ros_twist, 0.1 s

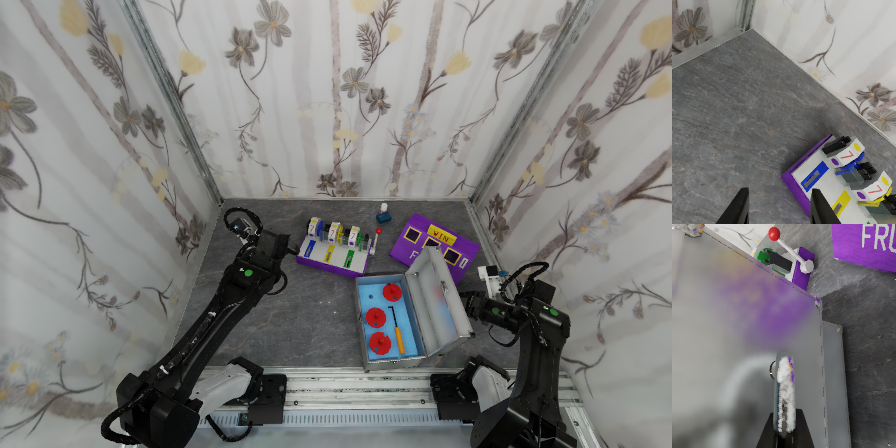R 187 -253 201, 58 67 -47, 5 -60 -80, 10. L 317 264 270, 80 27 -53, 50 -79 36, 37. Camera -127 73 901, 63 -1 -77, -1 -100 1

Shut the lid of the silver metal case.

right_twist: {linear: {x: 0.002, y: 0.046, z: 0.039}, angular: {x: -0.11, y: 0.00, z: 0.03}}
right_gripper: {position: 0.006}
left_twist: {linear: {x: 0.000, y: 0.000, z: 0.000}, angular: {x: 0.00, y: 0.00, z: 0.00}}
left_gripper: {position: 0.038}
